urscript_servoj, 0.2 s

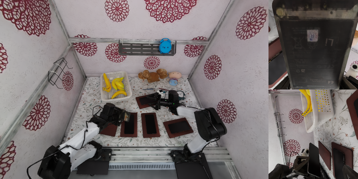R joints 16 97 45 26 -54 72, 349 -59 156, 29 92 -26, -11 -24 -96, 91. L joints -25 57 29 -17 14 -98, 241 144 119, 52 -52 -68, 70 -20 69, 73. Camera -135 67 876, 64 -1 -77, 1 -100 2
servoj([0.2777, 1.6905, 0.7782, 0.4586, -0.9385, 1.2610]) # right
rq_move(2) # right
servoj([-0.4416, 0.9898, 0.5041, -0.2961, 0.2521, -1.7071]) # left
rq_move(52) # left

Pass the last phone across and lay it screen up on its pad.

servoj([0.2811, 1.7523, 0.7401, 0.8606, -0.9578, 1.4775]) # right
rq_move(0) # right
servoj([-0.4817, 1.0789, 0.4563, 0.1237, 0.3571, -1.6584]) # left
rq_move(167) # left
